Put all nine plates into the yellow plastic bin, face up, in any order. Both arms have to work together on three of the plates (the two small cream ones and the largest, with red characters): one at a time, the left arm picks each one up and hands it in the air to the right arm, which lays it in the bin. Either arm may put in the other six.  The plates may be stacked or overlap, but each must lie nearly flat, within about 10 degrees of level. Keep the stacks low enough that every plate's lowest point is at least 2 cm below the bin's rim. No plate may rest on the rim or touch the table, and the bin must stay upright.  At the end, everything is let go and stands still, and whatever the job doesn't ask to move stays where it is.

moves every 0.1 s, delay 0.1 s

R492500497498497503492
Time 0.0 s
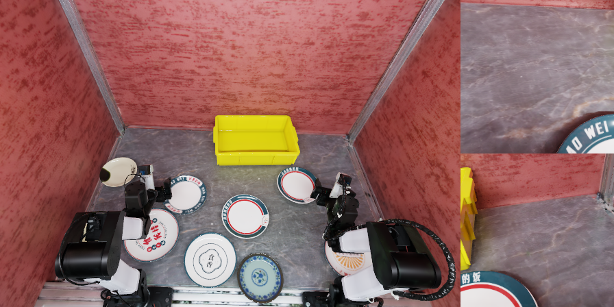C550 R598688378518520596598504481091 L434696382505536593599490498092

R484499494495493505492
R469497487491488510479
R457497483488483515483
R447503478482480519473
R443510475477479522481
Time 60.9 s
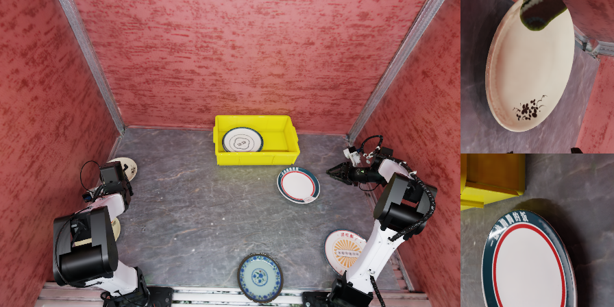C550 R605698395434562543570571505027 L398697381462562569470421554031

hold
R501498501
R501498501
R501498501
R501498501
R501498501
R501498501
R501498501
R499511501
R498523500
R496538499
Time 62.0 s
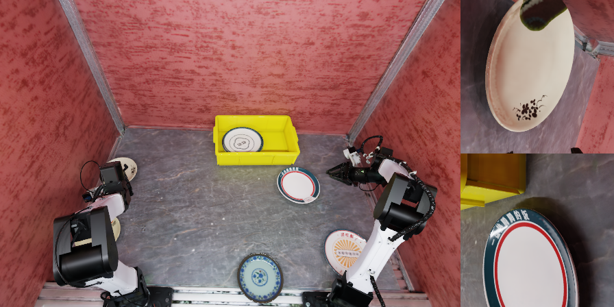C550 R604698395434562543570571505027 L398697381462562569470421554031

R493550498
R493548500
R493539502
R493527503503500499500
R492521503503500499500
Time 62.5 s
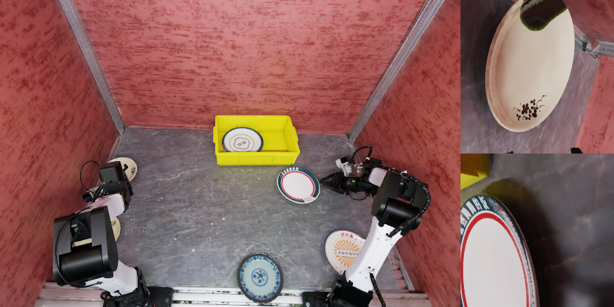C550 R602713393433562542569572504027 L398697381462562569470421554031

R489517502
R486515500
R483516497
R482516494497501498500
R480517492495501496500
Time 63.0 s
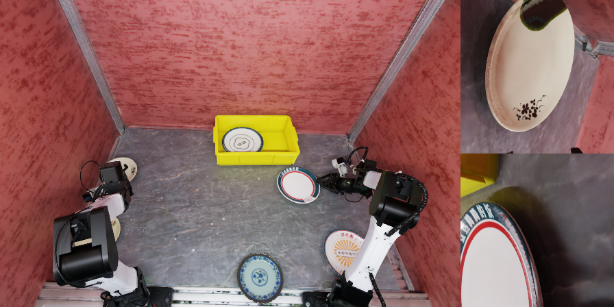C550 R598715395432557546568573509027 L398697381462562569470421554031

R480517491494501496500
R487517491494502496491
R493517491493502496491
R498516490493503496476
R500514491494502496481
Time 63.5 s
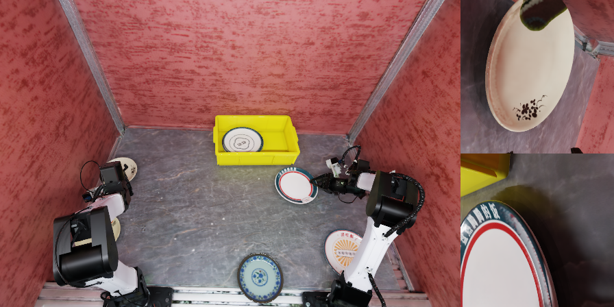C550 R592716395432557545568573510013 L398697381462562569470421554031

R500511492495501497493
R502511493496501495493
R502502493496501494493
R503494494496501494494
R503473494496501493494
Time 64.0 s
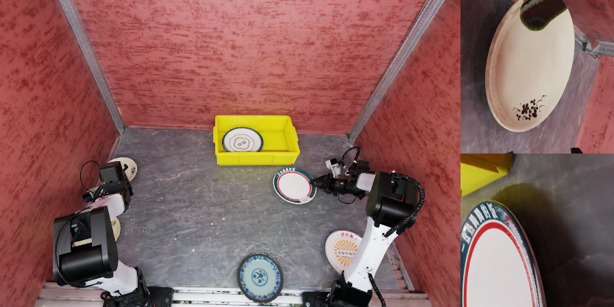C550 R591715394430556545565575508007 L398697381462562569470421554031

R503455496497501493494
R503444496500499494494
R501440496503496497495
R490439493507491502495
R481441489510487505495
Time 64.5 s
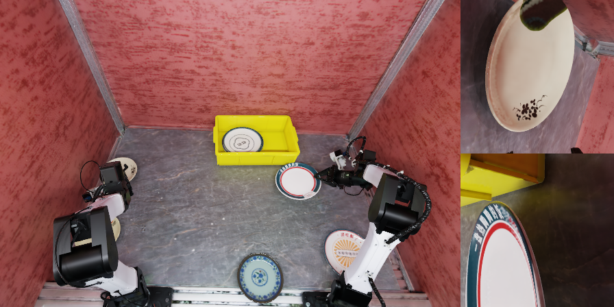C550 R592701394433560542569572507006 L398697381462562569470421554031

R471443492510486508495
R465442498510487510495
R458442513508491510495
R454443522506495509495
R449447537502502508495
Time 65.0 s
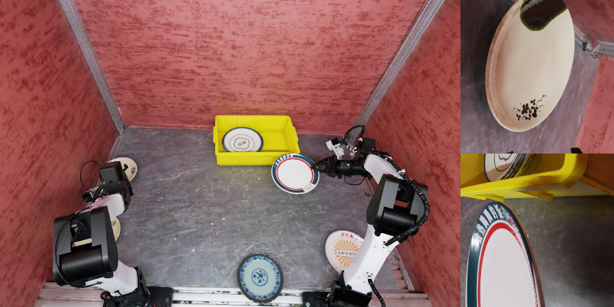C550 R582686396424554537563575521006 L398697381462562569470421554031

R447451549499508508495
R447460560498513507495
R450472569496517505495
R454491574495520503495
R457501576495523501495
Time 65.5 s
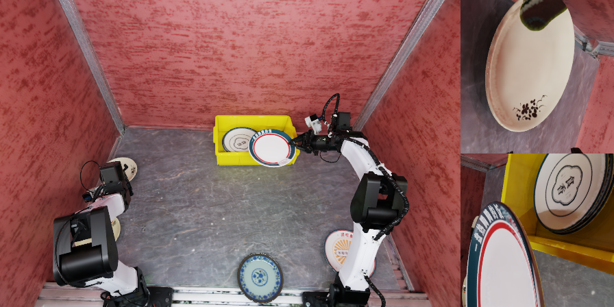C550 R558671414422549539559579517006 L398697381462562569470421554031

R463507571497523500495
R468506567500523499495
R480506554502521498495
R490507545504519498495
R499511532505515499495
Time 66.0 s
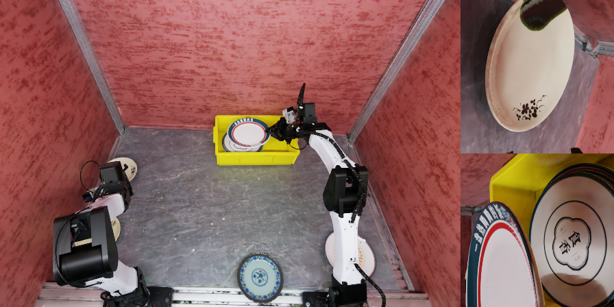C550 R540680434432555548562578497006 L398697381462562569470421554031

R502513527506510499495
R504504522508507500495
R504498518508505500495
R504492515508504500495
R504489514508504500495
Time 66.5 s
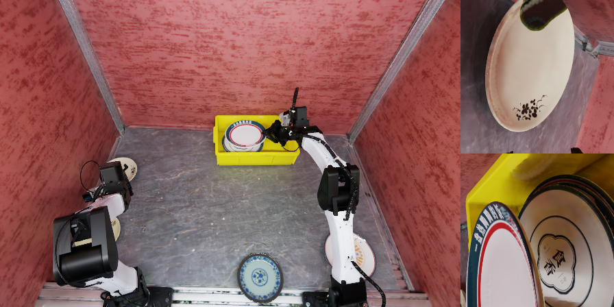C550 R539687438437558552563577491006 L398697381462562569470421554031

R503490513508503500495
R503490513508503500495
R503491511507502500495
R502493508506502500495
R501495505504501500495
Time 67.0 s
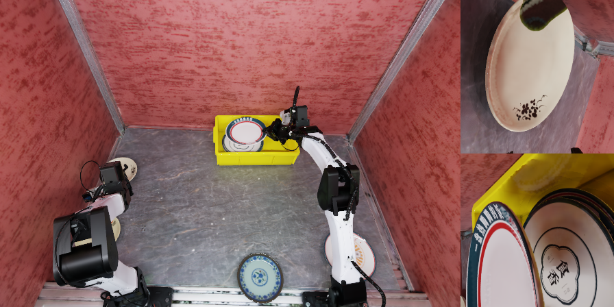C550 R540685440438555556563578493006 L398697381462562569470421554031

R501497503
R500494502
R500495501
R500495500
R500496500
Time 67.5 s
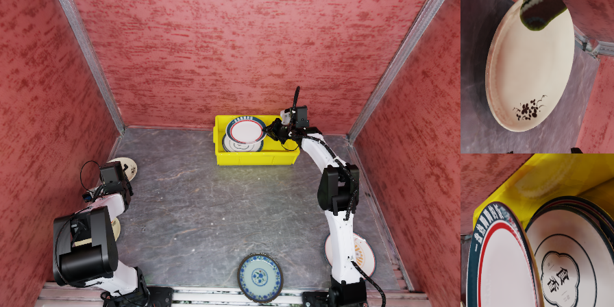C550 R540685442439554558563578494006 L398697381462562569470421554031

R500496500
R500496500
R500496500
R500496500
R500497500
R497506505500498502495
R495515511499497503495
R492531513499493504495
R492552510496491503495
R493561503495490502495
R496556499496489500495
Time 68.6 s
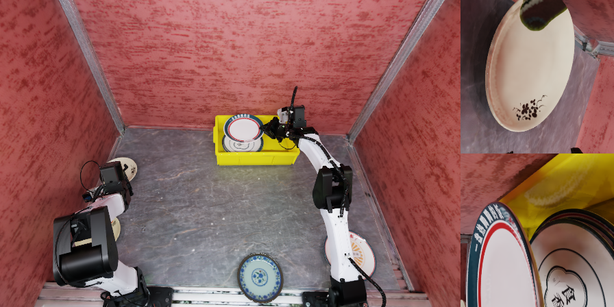C550 R537690447434550556560580499006 L398697381462562569470421554031

R498538496499490500495
R499521497502491501495
R498507497503494499514
R497502497503496497512
R498502497505500489517
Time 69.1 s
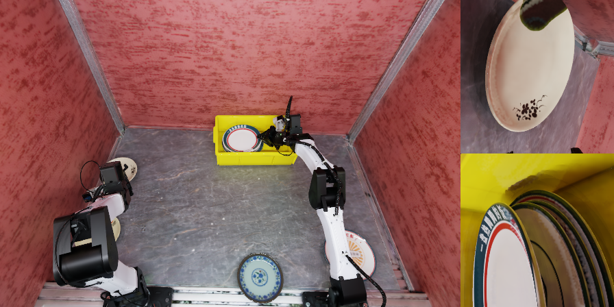C550 R536701446431552550561579502012 L398697381462562569470421554031

R499502496508503481508
R504501495510506474508
R504496493512507469500
R508496494511507472500
R512495496509505477500
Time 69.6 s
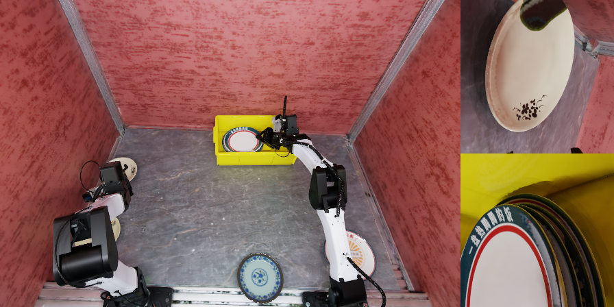C550 R537702445445560558577564505027 L398697381462562569470421554031

R514490499506503485500
R515485500504502490500
R514479498502501493500
R513472497501500495500
R518461488501501494500
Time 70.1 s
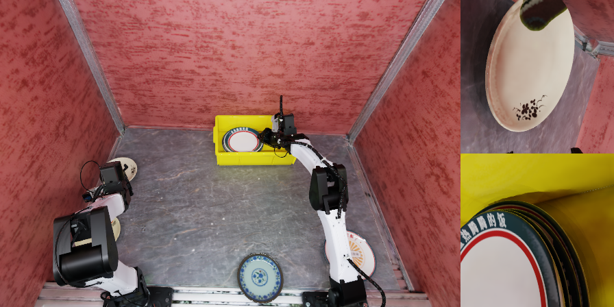C550 R539700445456563563585553507027 L398697381462562569470421554031

R523453479500502493500
R534456457498504493500
R542467441496506493500
R552487424493509494500
R557494421494510496500
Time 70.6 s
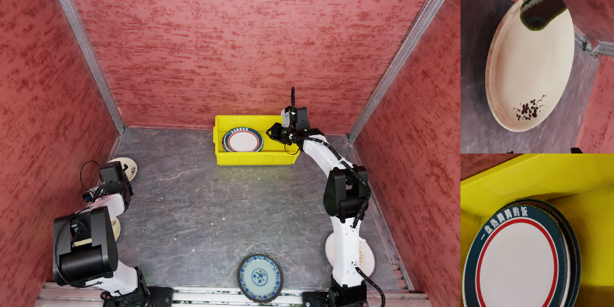C550 R548682433459564565587550505027 L398697381462562569470421554031

R559500419495511498500
R558501419496511499500
R557502419496511500500
R555504417495511501500
R553507416495511502500
